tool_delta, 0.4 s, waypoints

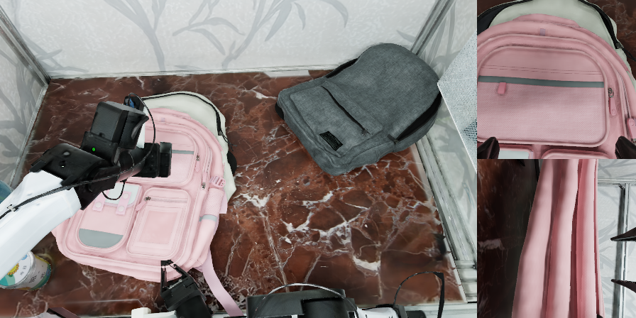R -159 716 137, -53 11 84, -8 -99 8, 42. L -206 601 348, 6 80 60, 100 -1 -9, 89. Camera 789, -2 87 48, 100 2 0

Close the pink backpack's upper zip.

R490491498501493503458 L499540532501506501501
